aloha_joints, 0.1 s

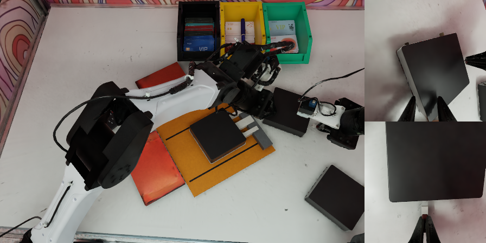R joints -9 94 48 -31 -17 -78, 312 -306 24, 29 25 -92, 91 -37 18, 6. L joints -47 139 107 -23 26 -18, 356 -173 36, 5 -67 -74, -60 -61 52, 26. Camera 18 3 696, 42 6 -91, 2 -100 -5
[-0.820, 2.426, 1.873, -0.400, 0.456, -0.321, 0.29, -0.163, 1.641, 0.831, -0.533, -0.291, -1.353, 0.06]

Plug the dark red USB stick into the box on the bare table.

[-0.822, 2.437, 1.872, -0.391, 0.441, -0.341, 0.30, -0.164, 1.644, 0.829, -0.520, -0.300, -1.355, 0.00]
